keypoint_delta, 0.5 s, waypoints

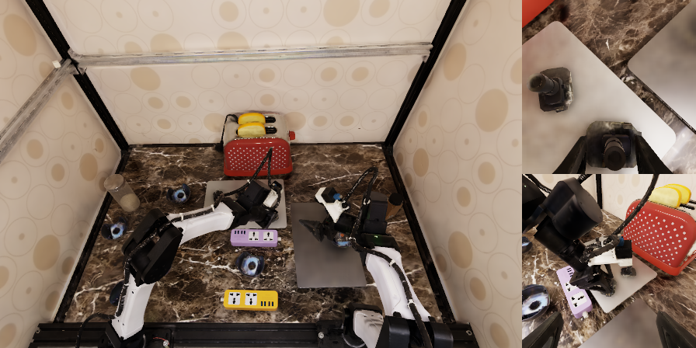R 123 713 410, -77 31 56, 59 1 81, 87. L 2 863 491, 42 80 43, 72 -1 -69, 45. Camera 903, -3 79 61, 100 3 0

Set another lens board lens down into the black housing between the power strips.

R500500500507500509493501490 L501499501483499516517498484
